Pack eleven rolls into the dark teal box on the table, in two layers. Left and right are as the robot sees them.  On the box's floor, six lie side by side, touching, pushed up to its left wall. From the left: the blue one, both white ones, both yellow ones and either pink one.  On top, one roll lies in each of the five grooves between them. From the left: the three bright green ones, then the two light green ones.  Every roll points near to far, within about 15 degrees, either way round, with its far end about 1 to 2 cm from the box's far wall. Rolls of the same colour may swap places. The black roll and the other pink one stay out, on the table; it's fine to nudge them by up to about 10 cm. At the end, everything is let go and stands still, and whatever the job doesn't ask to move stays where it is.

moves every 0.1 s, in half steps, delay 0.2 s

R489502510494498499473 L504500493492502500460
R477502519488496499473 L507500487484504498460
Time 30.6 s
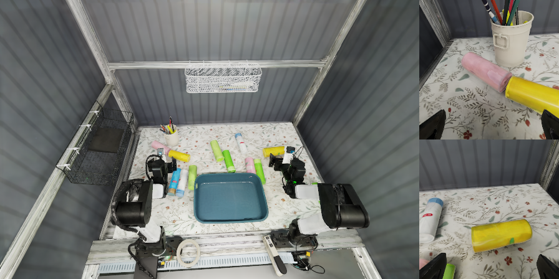C550 R598696386501528596600504498097 L434703384480536591598509517097

R442502550474492496486 L520494470464508495474
R418500575462490495500 L529484458448512493494
R392512595444488492500 L541484440426516490500
R386534594428490491500 L551504418406520487500
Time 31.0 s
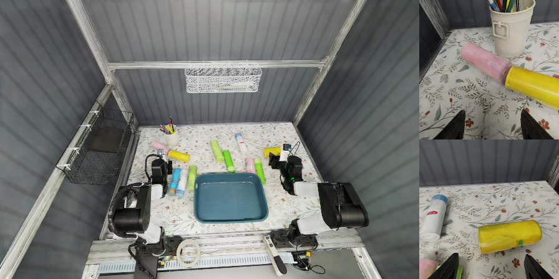C550 R590694393496535594600503504071 L435702381482547586598511515052

R383554589417490488500 L559532393386522486500
R384564577409490484500 L559548370376522486500
R397568559411492484500 L556548365380520487500
R408566541416492483500 L550546364386518486500
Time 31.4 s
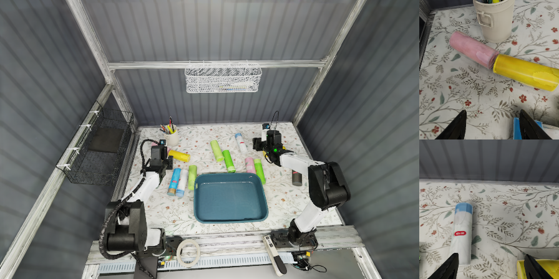C550 R567692416489559580599501513071 L442695376491577563600510502052

R440562508430494485500 L540534380408514490500
R464554487441496488500 L531520400430512491500
R491546463455500491500 L520510427456508493500
R498532465470500495500 L514502450472506495500
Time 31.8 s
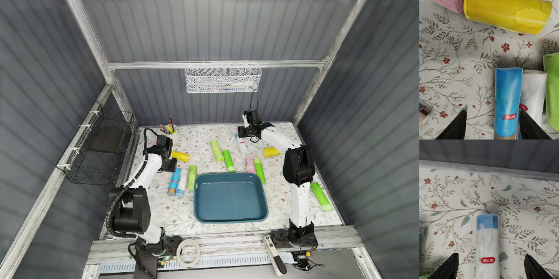C550 R553697428489580559598500518071 L447700363499597524600503492052

R502524467480500497500 L512500470484504496500
R497514481488500499500 L510496484490504498500
R495510488492500500500 L511496490493504496500
R494506492 L510496492495504497500
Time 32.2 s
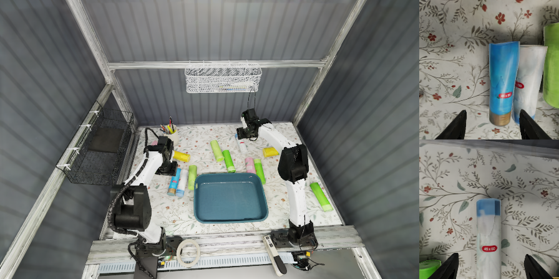C550 R554700424492586550598499518071 L448701358500599515600502491052

R493506496 L508496494
R494506499 L505500495
R496504499
hold
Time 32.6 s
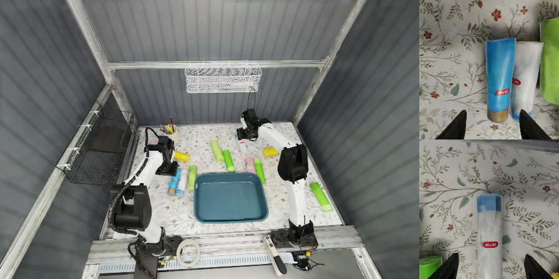C550 R553701423492587548598500518071 L449700357501599513599500490052

hold
hold
hold
hold
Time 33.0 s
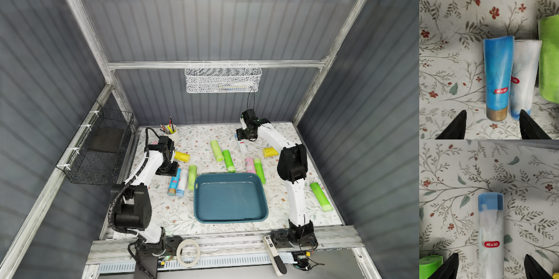C550 R553701423492588547598500518071 L449700357501599512599500489052

L500514502
L500528502
L500566500
L500600498
L500602498
L500580508
L498552518511500499500
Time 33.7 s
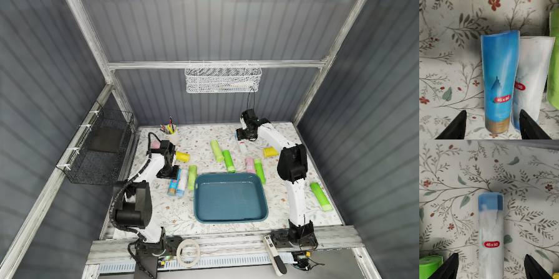C550 R553701423492588547598500518071 L449713354501600508599500489052

L496542517511500499500
L493540511506498499500
L492542506
L491532502
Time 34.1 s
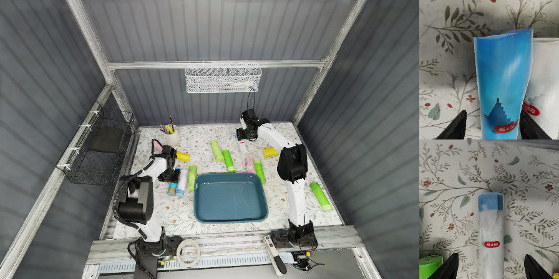C550 R553701423492588547598500518071 L450719356502599512599499488052

L490520500
L490512498
L491510496
L491510494
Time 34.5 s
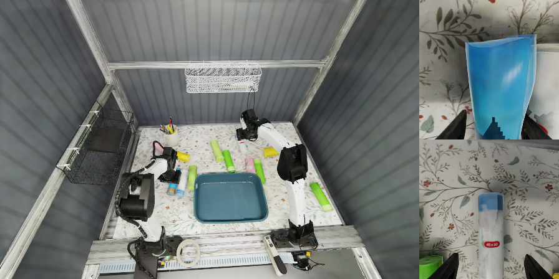C550 R553701423492588547598500518071 L450722357502599512599499488052

L491510494
L491508494
L492504498
L494502499
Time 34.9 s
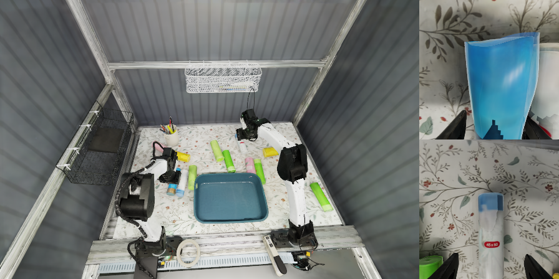C550 R553701423492588548598500518071 L449723357502599512599499489052

hold
hold
hold
hold
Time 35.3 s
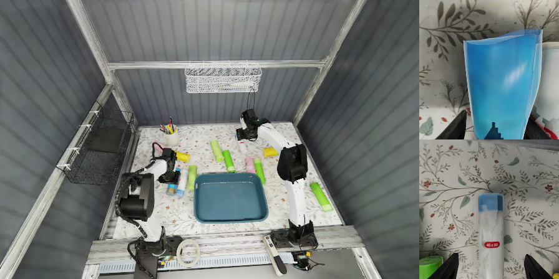C550 R553701423492587548598500518071 L449723357502599512599499489052

L500498500500500500460
L500498500500500500460
L500498500500500500462
L500498500500500500466
L500498500500500500466
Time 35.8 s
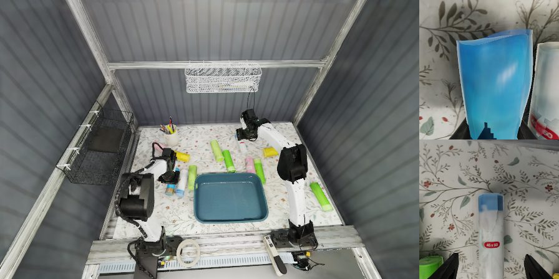C550 R553701423492587548598500518071 L449723357502599512599499489034

L502498500500502500467
L502484500
L500468500
L500422500
L501378504
L520348501506494499490
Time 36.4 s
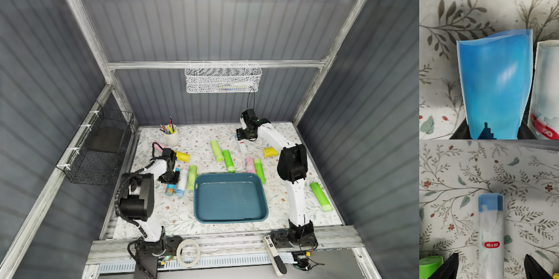C550 R553701423492587548598500518071 L449722355502600510599499489034

L537342484504490499490
L582386444496486499490
L617428418490484500490
L640466401488480499490
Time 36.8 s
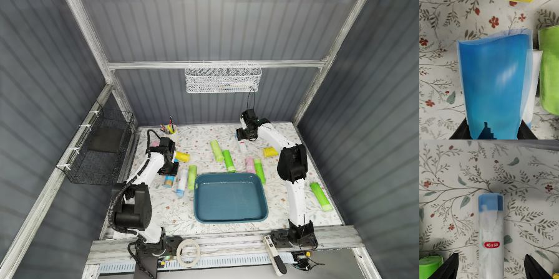C550 R553701423492587548598500518071 L453698358502598518600500491034

L643480403492474500490
L636488414498468501490
L633494421500466500490
L603516443502466500490
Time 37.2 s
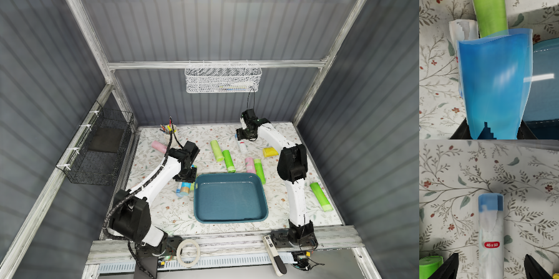C550 R553701423492587548598500518071 L480695342502599512599499490034

L578538466502468500490
L544582490502474500490
L524618504504480501490
L512618509504486501490
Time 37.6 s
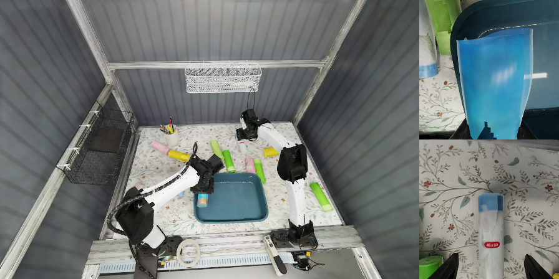C550 R553701423492587548598500518071 L494700333501599511600499499034

L517596514509492498490
L523562522512494493490
L523542522512496493490
L518524517509498496490
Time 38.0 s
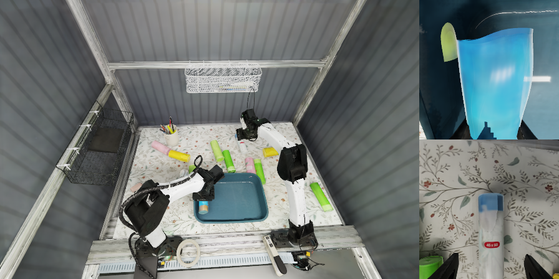C550 R553701423492587548598500518071 L493718332497600509600502504034

L514514512507498498490
L509506506
L503506503
L502506500
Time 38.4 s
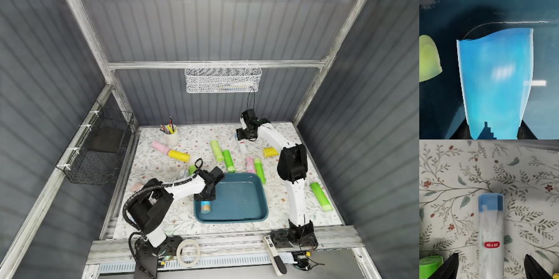C550 R553701423492587548598500518071 L495721334500599512600499504034

L500506498
L500504498
L500504498
hold
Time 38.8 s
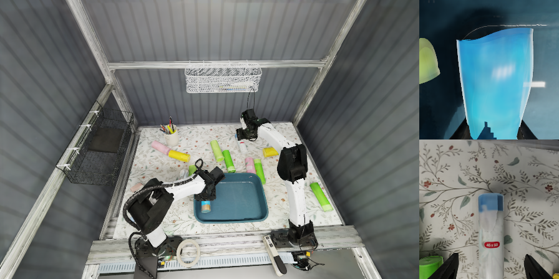C550 R553701423492587548598500518071 L496721334500599513600499505034

hold
hold
hold
L500500500500500500514
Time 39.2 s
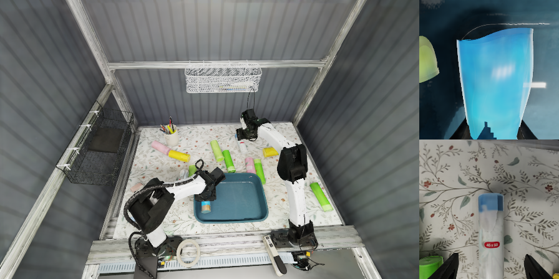C550 R553701423492587548598500518071 L495721334499599513600500505034

L500500500500500500514
L500500500500500500512
hold
hold
hold
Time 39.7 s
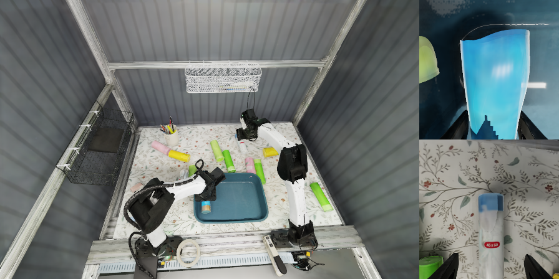C550 R553701423492587548598500518071 L495721334499599513600500505046

L500486500
L500472500
L500430500502502500500
L503390503506502499500
L494358509513506497500
L475348510517508498500
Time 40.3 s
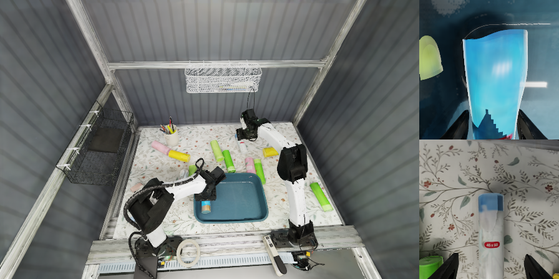C550 R553701423492587548598500518071 L496716335499599514600500505046

L431390522518510502511
L399430535517514506511
L364480557517514508506
L352510567517518508500
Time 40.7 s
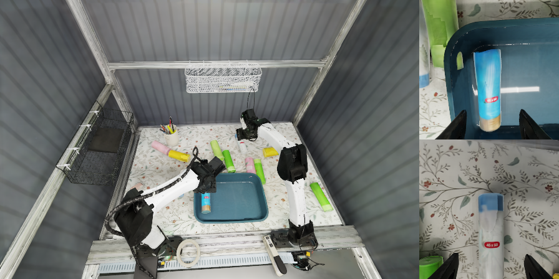C550 R553701423492587548598500518071 L491696339504597525600495503057

L368520568519522507500
L392514572522528501500
L435500562521530497500
L462492553520528495500
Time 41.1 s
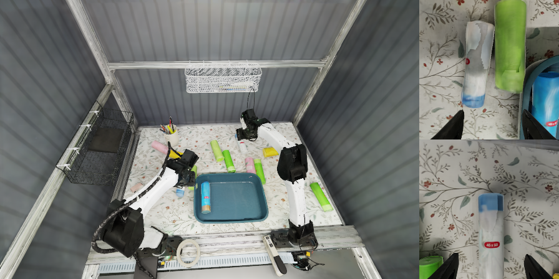C550 R553701423492587548598500518071 L465701348497596528600502503057

L491486537518522494500
L505488522514518493500
L509488513510512494500
L505486512508508494500
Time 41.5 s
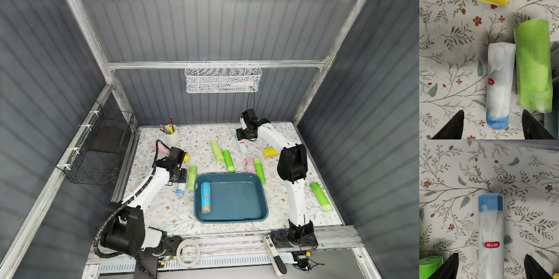C550 R553701423492587548598500518071 L460702353500594533600502495057

L505484512508506494500
L503484511508504494500
L504486509507504496500
L504488507507502498500
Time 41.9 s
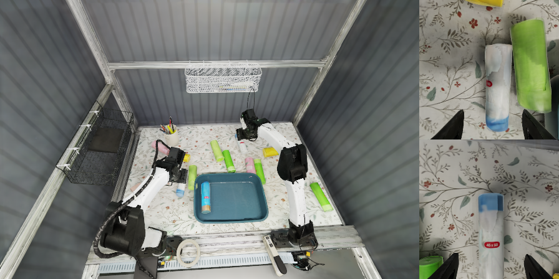C550 R553701423492587548598500518071 L460702353502594534600501492057

L503494505
hold
hold
hold
